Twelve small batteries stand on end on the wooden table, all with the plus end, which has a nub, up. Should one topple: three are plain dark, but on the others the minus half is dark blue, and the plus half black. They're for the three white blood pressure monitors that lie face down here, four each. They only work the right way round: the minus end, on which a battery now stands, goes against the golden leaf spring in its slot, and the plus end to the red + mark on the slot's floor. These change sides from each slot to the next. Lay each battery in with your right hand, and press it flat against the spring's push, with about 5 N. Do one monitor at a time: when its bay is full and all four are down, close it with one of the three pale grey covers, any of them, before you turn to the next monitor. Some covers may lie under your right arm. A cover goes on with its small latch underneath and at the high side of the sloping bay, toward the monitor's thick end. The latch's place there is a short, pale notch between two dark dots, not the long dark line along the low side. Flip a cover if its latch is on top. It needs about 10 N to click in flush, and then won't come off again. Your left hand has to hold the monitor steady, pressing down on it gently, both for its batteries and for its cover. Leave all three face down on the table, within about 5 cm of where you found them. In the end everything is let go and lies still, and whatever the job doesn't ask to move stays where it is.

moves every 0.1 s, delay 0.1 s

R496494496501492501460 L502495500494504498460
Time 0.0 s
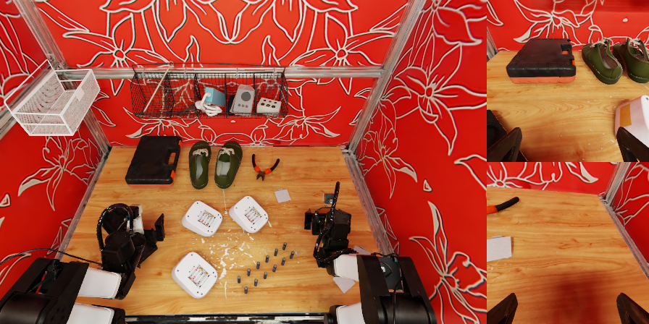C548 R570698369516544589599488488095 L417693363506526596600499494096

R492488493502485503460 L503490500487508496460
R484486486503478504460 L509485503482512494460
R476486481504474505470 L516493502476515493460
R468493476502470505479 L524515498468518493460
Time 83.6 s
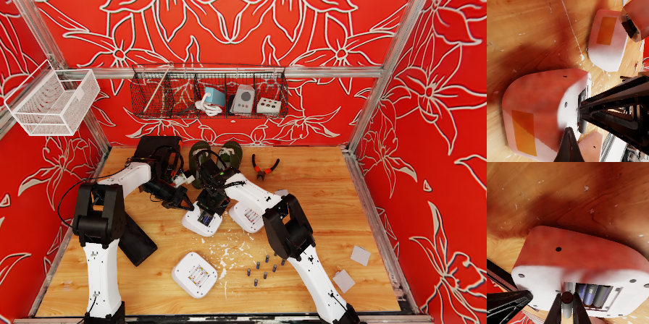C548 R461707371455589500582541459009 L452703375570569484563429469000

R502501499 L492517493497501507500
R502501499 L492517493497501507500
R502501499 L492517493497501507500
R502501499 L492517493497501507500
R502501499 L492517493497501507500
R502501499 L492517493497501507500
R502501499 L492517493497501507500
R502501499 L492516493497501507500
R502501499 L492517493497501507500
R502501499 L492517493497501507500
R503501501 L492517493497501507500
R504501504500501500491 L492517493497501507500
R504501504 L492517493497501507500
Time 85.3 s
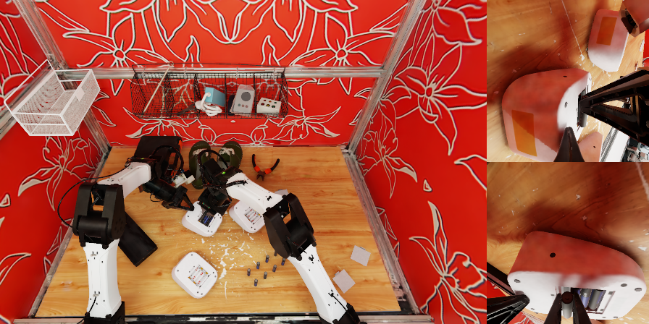C548 R462708372456590500582540458009 L452703375570569484563429469000

L492517493497501507500
L492517493497501507500
L492517493497501507500
L492517493497501507500
L492517493497501507500
L492517493497501507500
L492517493497501507500
R498499499 L492517493497501507500
R496498497500499501491 L492517493497501507500
R496498498 L492517493497501507500
R498498499 L492517493497501507500
R498498499 L492517493497501507500
R498498499 L492517493497501507500
R498498499 L492517493497501507500
R498498499 L492517493497501507500
R498498499 L492517493497501507500
R498498499 L492517493497501507500
R498498499 L492517493497501507500
R498498499 L492517493497501507500
R498499499 L492516493497501507500
R499499499 L492517493497501507500
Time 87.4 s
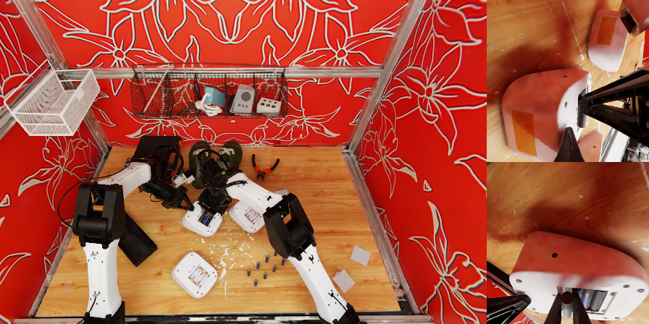C548 R462708372455589500581541459009 L452703375570569484563429469000

L492517493497501507500
L492517493497501507500
L492516493497501507500
R499499500500500500514 L492517493497501507500
R499499500500500500512 L492517493497501507500
R499499500500500500510 L492517493497501507500
L492516493497501507500
L492517493497501507500
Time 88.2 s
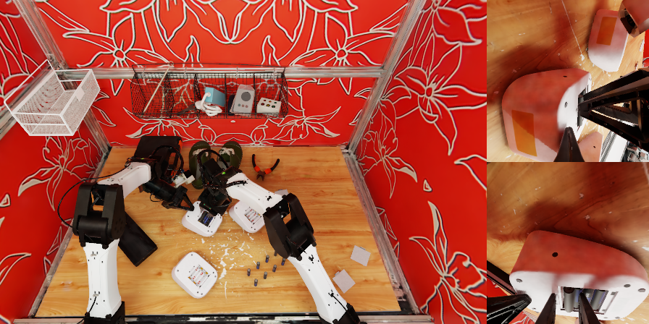C548 R462708372455589500581541459020 L452703375570569484563429469000

L492517493497501507500
R499493493502501500500 L492517493497501507500
R499487486504502500500 L492517493497501507500
R498487482505502499500 L492517493497501507500
R497483485506503500500 L492517493497501507500
R497483494507504501500 L492517493497501507500
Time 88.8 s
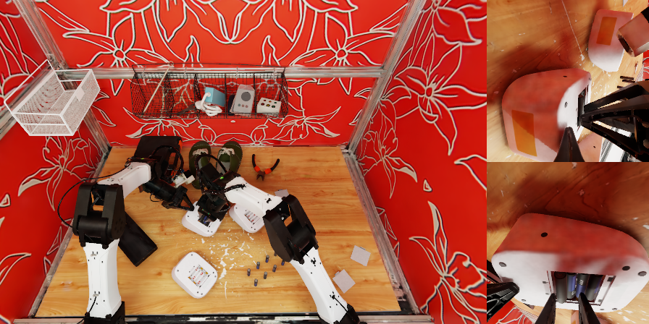C548 R461708366456590499582540460020 L452703375570569484563429469000

R501489499506505500500 L492517493497501507500
R503497504504505499486 L492517493497501507500
R503502505503504498486 L492517493497501507500
R502503505502503499494 L492517493497501507500
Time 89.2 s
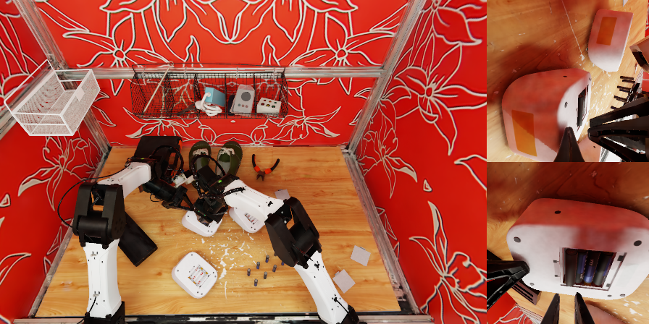C548 R459705364455589503582543461009 L452703375570569484563429469000

R502505504501503498500 L492516493497501507500
R501507504500503498500 L492517493497501507500
R502507504500503498500 L492517493497501507500
R502507504500503498500 L492517493497501507500
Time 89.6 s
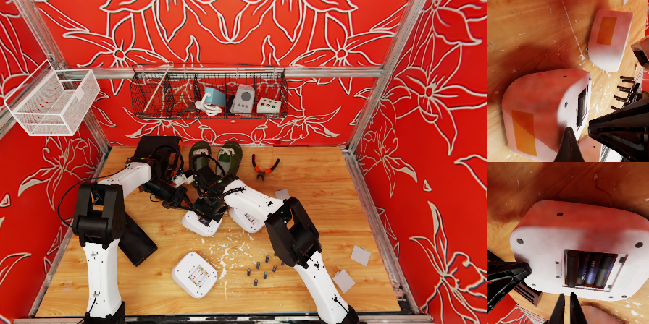C548 R459705365455589504581543461004 L452703375570569484563429469000

R502508503500502498500 L492517493497501507500
R502508504500502498500 L492517493497501507500
R502508504500502498500 L492517493497501507500
R502508503500503498500 L492517493497501507500
R502508503500502498500 L492517493497501507500
R502507503 L492517493497501507500
R501505502 L492517493497501507500
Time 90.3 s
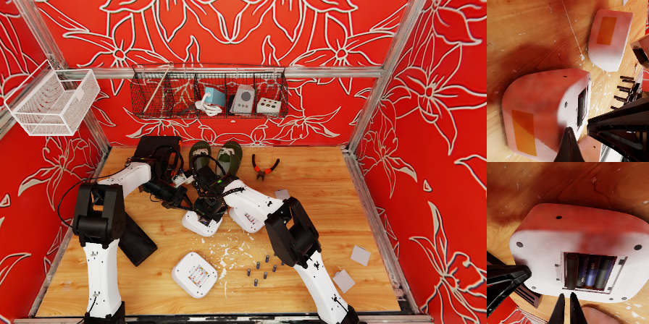C548 R459706365456589504581542460004 L452703375570569484563429469000

R501502501 L492516493497501507500
L492517493497501507500
R500498501 L492517493497501507500
R500497501 L492517493497501507500
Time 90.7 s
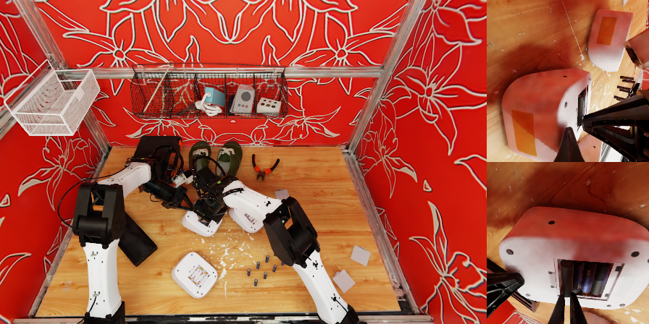C548 R460707365457590504582541459004 L452703375570569484563429469000

R500498500 L492517493497501507500
R500498500 L492517493497501507500
R500498500 L492517493497501507500
R500498500 L492517493497501507500
L492517493497501507500
L492517493497501507500
L492517493497501507500
L492517493497501507500
L492517493497501507500
L492517493497501507500
L492517493497501507500
L492517493497501507500
R499500501 L492517493497501507500
R499502502 L492517493497501507500
R502515500498501497500 L492517493497501507500
R504526497497501495500 L492516493497501507500
R506532496496501493500 L492517493497501507500
R508537494495500492500 L492517493497501507500
R510541492495500491500 L492517493497501507500
R511545491494500490500 L492517493497501507500
